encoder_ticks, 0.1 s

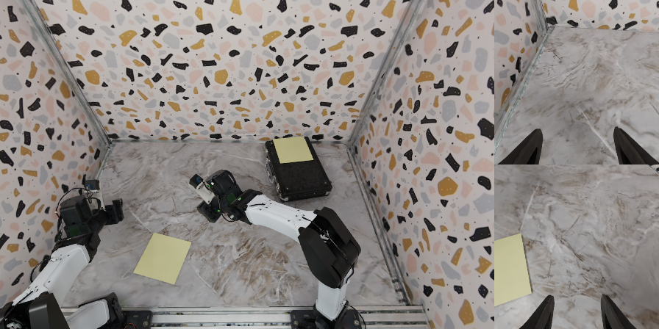R joints 46 105 74 -15 -7 -7, 328 68 132, 40 58 -71, 83 -56 1, 44. L joints 17 63 27 5 8 6, 329 384 135, 85 12 -52, 14 -99 0, 70. Camera -125 -54 887, 64 -2 -77, -1 -100 2
2575,3241,2888,1877,1971,1967,44,2244,2765,2353,2103,2136,2117,70

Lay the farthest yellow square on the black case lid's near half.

2620,3266,2920,1870,1973,1972,44,2244,2765,2353,2103,2136,2117,70
